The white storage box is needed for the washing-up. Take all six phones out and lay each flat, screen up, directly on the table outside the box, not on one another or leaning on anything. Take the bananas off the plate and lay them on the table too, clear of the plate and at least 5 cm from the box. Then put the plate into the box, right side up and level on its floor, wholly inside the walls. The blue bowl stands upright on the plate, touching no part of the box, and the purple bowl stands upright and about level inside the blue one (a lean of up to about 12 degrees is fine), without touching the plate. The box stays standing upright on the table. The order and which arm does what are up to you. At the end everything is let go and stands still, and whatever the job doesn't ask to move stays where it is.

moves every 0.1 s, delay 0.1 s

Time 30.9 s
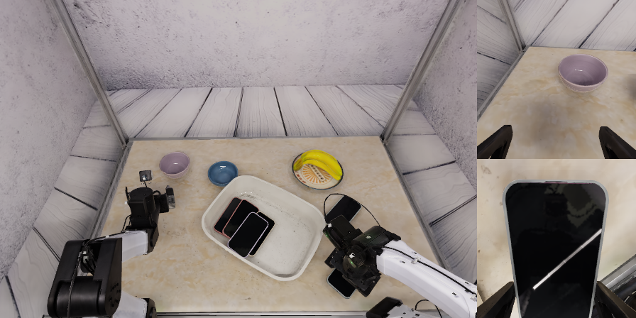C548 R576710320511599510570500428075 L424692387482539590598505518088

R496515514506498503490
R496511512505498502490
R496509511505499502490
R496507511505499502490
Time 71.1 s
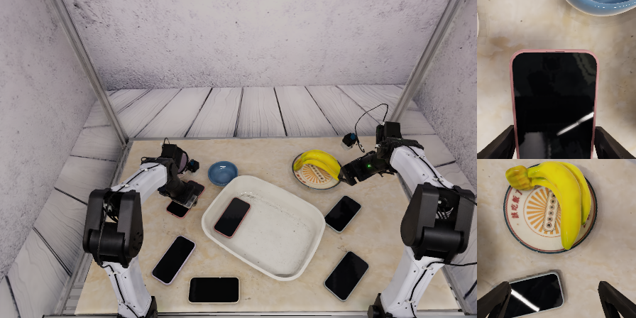C548 R593690401475588541586501551086 L449709386512597523589500454075

L506512515505503494490
L507510513505503495490
L507506511504503495490
L508503509504502496490
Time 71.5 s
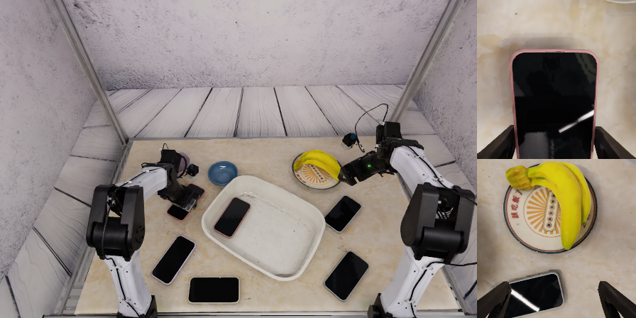C548 R593690401475588541586501551086 L449716387513596523588499452075

L508501510504502496490
L507499509504502496490
L507500506502501496490
L507500503501501496490
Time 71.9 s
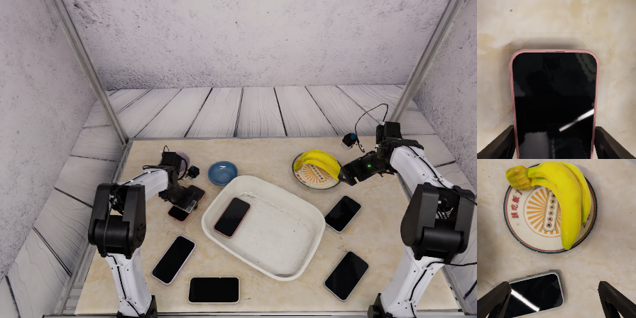C548 R593690401475588541586501551086 L449718388514596523588499452075

L507501501500501496490
L507502499499501496490
L507500501499501496490
L507498502500501496490
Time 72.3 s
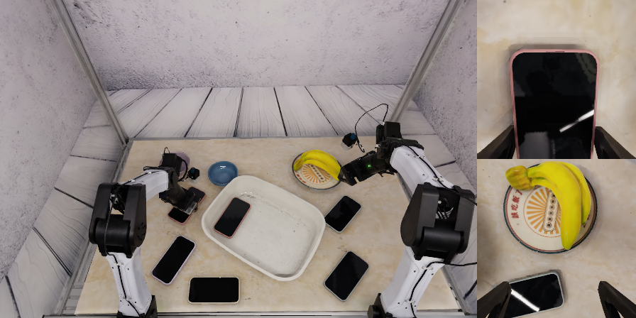C548 R593690401475588541586501551086 L449719387514597522588498452075

L507498502500501496490
L507498502500501497490
L507498502500501497490
L507498502500501497490
L507498502500501497490
L506498502500501497490
L504497502
L504497502
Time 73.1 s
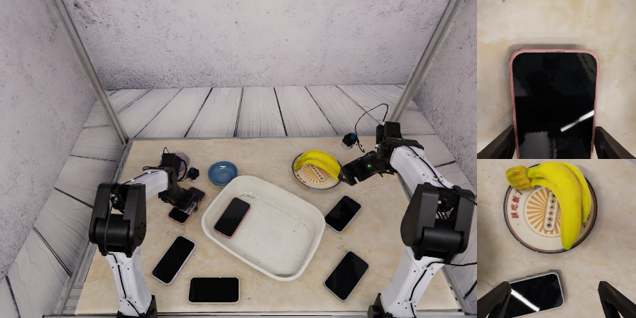C548 R593690401475588541586501551086 L449719387516596521588496452075

L503497502
L501497502
L501497502
L500497502
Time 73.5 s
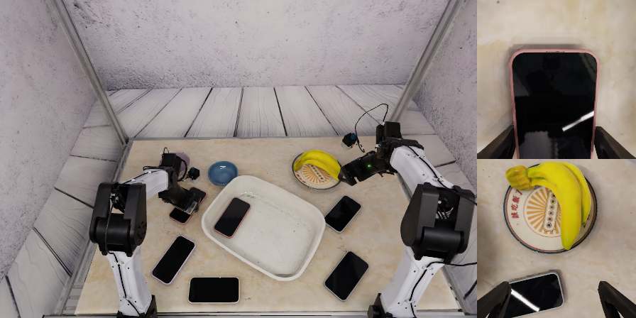C548 R593690401475588541586501551086 L450719387517596521587495452075

L500497502
L499497502
L499497502
L499497502
L499498502
L498498501
L499499501
L499498501
L499499501
L499499501
hold
L499499501501500500514
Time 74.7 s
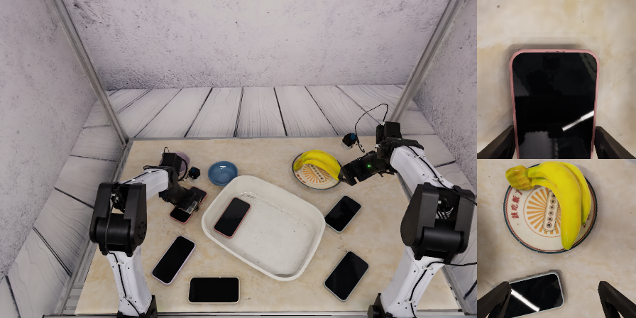C548 R593690401475588541586501551086 L450719388517596521587495452075

L499499501501500500514
L499499500501500500511
hold
hold
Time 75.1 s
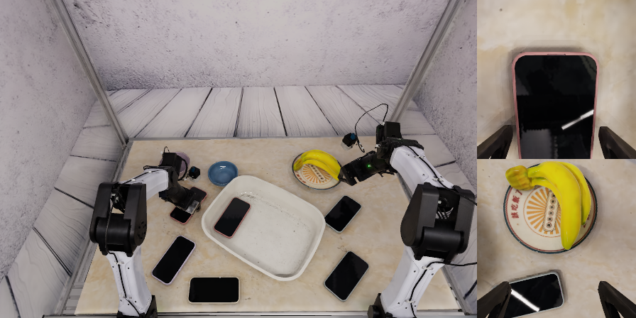C548 R593690401475588541586501551086 L450719388517596522587495452087

L499500498
L499490498
L500480498
L502468497499500501500
L503459497
L506458492498500503500
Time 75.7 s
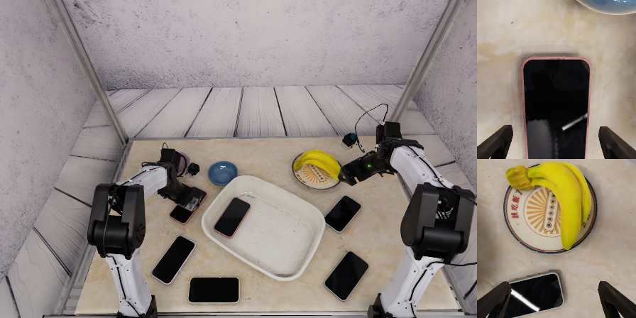C548 R593690401475588541586501551086 L450711390517595525587497451087

L510461486496500504500
L515466481494499504500
L517469479493498504500
L521475476493497505500
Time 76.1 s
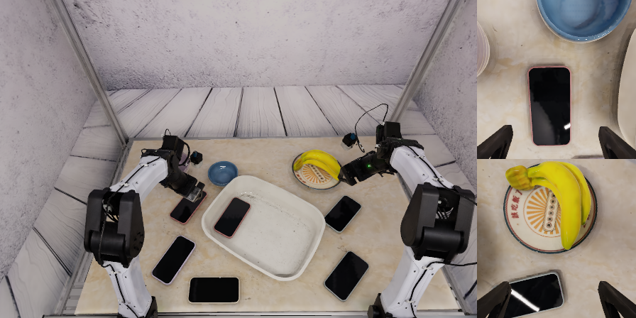C548 R593690401475588541586501551086 L455697389515596525586500449087

L524478474494497505500
L528486473494497505500
L529491474495496505500
L530499475495495505500
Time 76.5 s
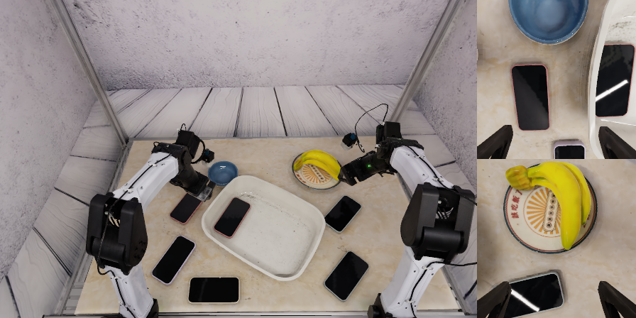C548 R593690401475588541586501551086 L466691382512597522585501448087

L530503476496495505500
L529507477497495506500
L528510478497495506500
L526515478497494506500
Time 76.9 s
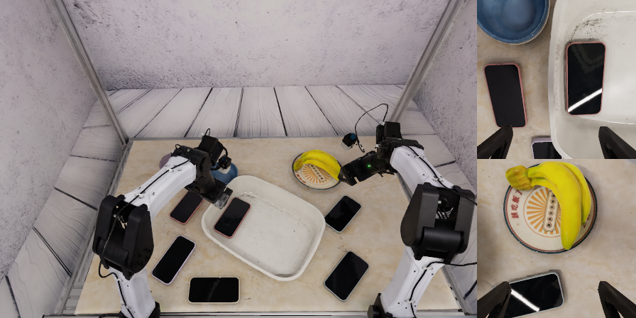C548 R593690401475588541586501551086 L479691375509598520585504448087

L525520478496494506500
L513520484496494506500
L508528489495494506500
L504535492495495506500
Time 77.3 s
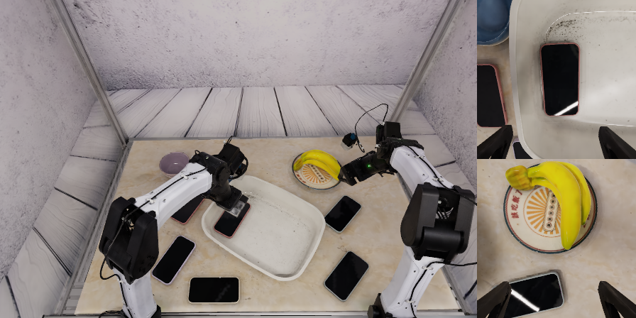C548 R593690401475588541586501551086 L488692370507598521586505449087

L503540494494496507500
L502540495494497507500
L500535498495497505500
L497531499496497505500
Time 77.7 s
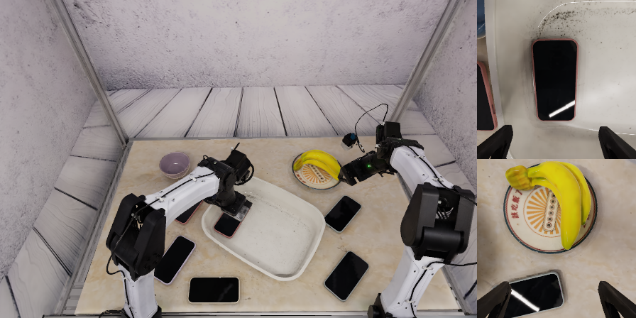C548 R593690401475588541586501551086 L490699369504598518587506450087

L495528499497498505500
L495527499496498505500
L495528498496498505500
L495528498496498505500
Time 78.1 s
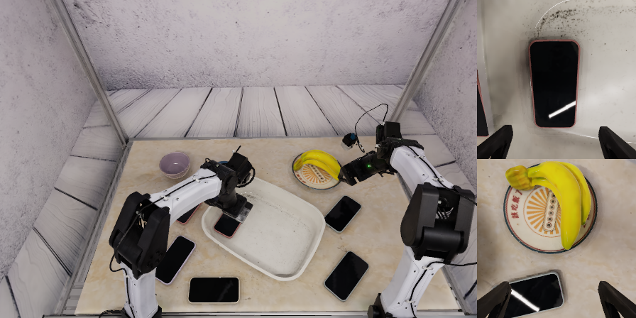C548 R593690401475588541586501551086 L490702370504598519587506451087

L494528497496498505500
L494525497496498505500
L494522496496499505500
L494520496496499505500
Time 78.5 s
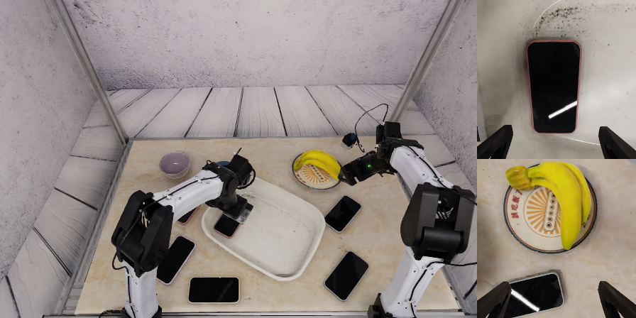C548 R593690401475588541586501551086 L490704371504598519587506451087

L493519495495499505500
L493519495495499505500
L493519495495499505500
L494517495496499505500
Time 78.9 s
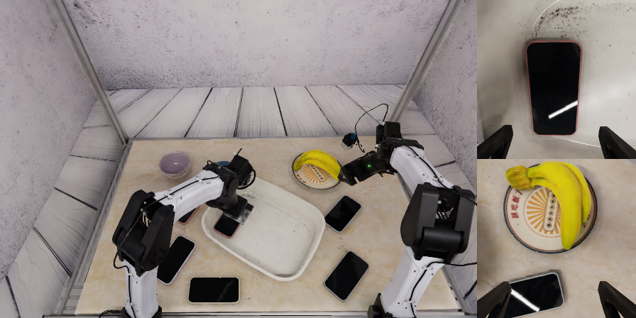C548 R593690401475588541586501551086 L490707370501599517587507451087

L495511496497499503500
L497504498
L498500499
hold
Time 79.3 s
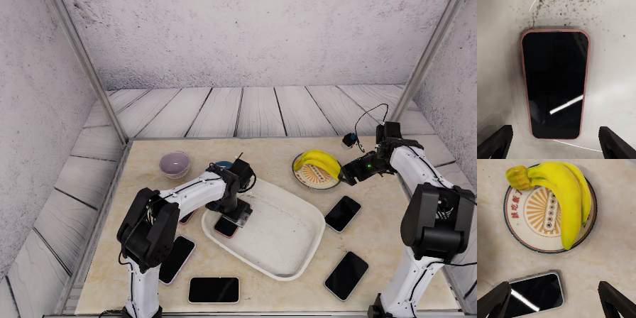C548 R593690401475588541586501551086 L489709369499599515587508451087

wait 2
L500505500
L501511502
L502516503501499500500
L504517506
L504514506
L504511507
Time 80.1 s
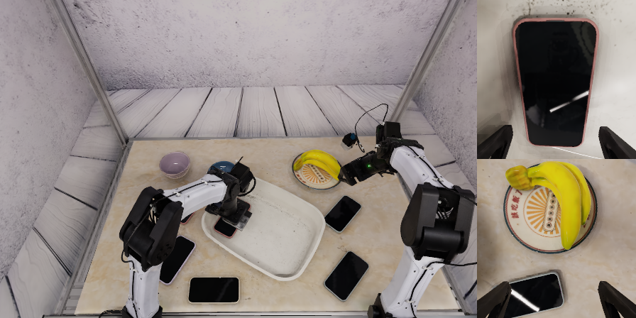C548 R593690401475588541586501551086 L488714369498599513587508452087

L504509506502500498500
L503510505
L503510505
L503511504
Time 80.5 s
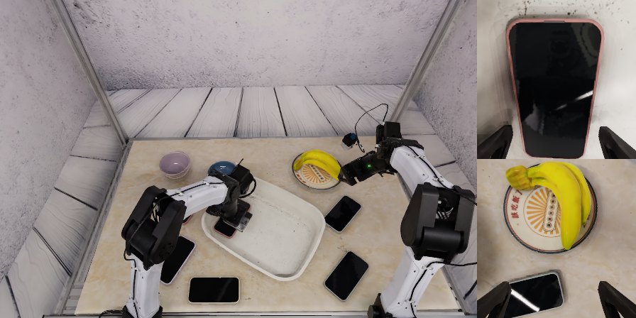C548 R593690401475588541586501551086 L488717369498599514587508452087

L504508504
L504505503
L504503503
L503502503
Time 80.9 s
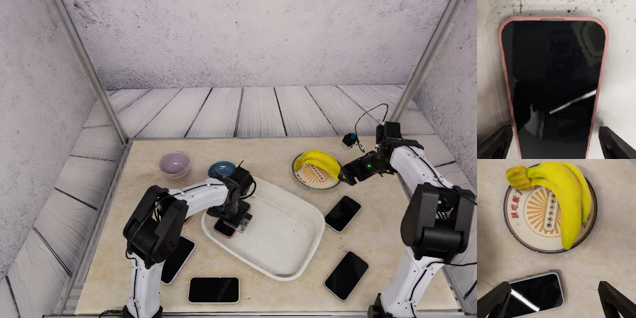C548 R593690401475588541586501551086 L489718370499599515587508452087

L502502503
L502502502
L502502502
L502502501
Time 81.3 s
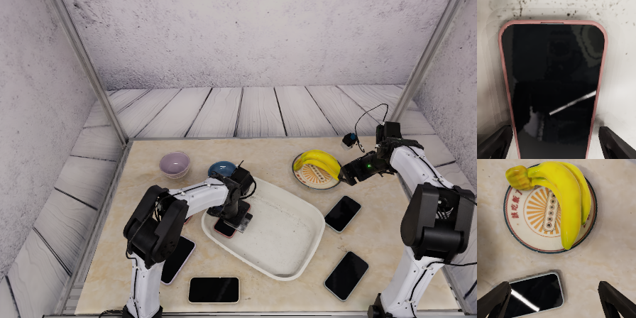C548 R593690401475588541586501551086 L489718370499599515587508452087

L501501501
L501500500
hold
hold
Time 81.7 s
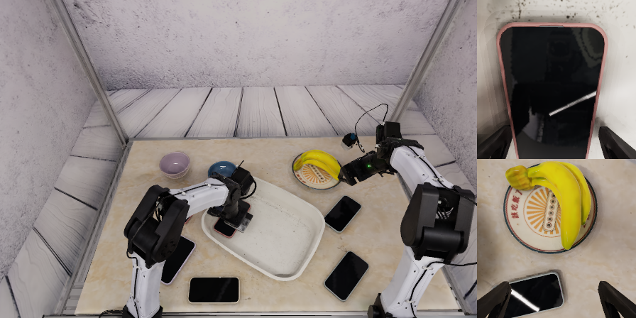C548 R593690401475588541586501551086 L489719371499599515587508452087

L501500499500500500473
L501500500500500500473
L500500500500500500485
L500500500500500500485
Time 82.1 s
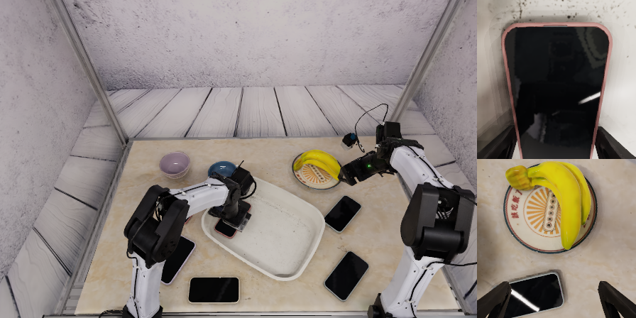C548 R593690401475588541586501551086 L489719371499599516587508452076

L500500500500500500485
L502490501501500499490
L504480501
L505467500
L507454500
L508444499504500497490
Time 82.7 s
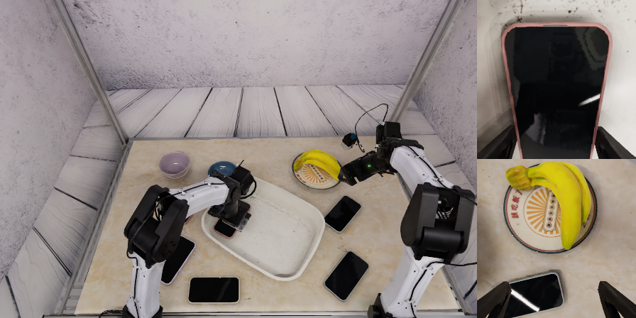C548 R593690401475588541586501551086 L489715370497599513587509452076

L507438497504500497490
L501435493504499496490
L498432493505499496490
L488438490505499496490
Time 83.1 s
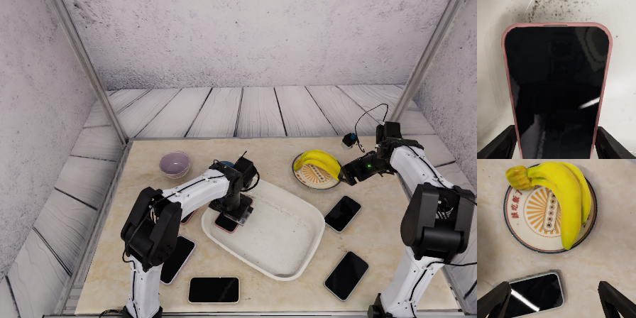C548 R593690401475588541586501551086 L490703369498599514587508451076

L480443489504499496490
L470453488504499496490
L463462489504500496490
L457472489505500497490
